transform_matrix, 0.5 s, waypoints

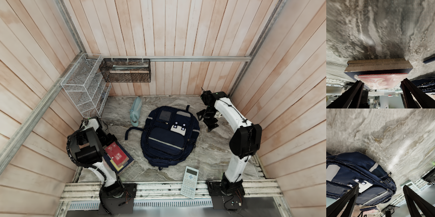R 336 -221 155, -5 4 -100, -90 -43 3, 93. L 237 388 43, -19 -25 -95, 69 -73 5, 76. Camera -117 52 888, 63 -1 -78, -2 -100 0
right matrix: 0.423 -0.905 -0.050 0.336 -0.904 -0.426 0.043 -0.221 -0.060 0.027 -0.998 0.155; gripper: 0.093
left matrix: 0.701 0.687 -0.194 0.237 0.642 -0.725 -0.250 0.388 -0.312 0.050 -0.949 0.043; gripper: 0.076

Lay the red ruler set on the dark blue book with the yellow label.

left matrix: 0.680 0.687 -0.257 0.223 0.633 -0.726 -0.267 0.383 -0.370 0.019 -0.929 0.042; gripper: 0.065
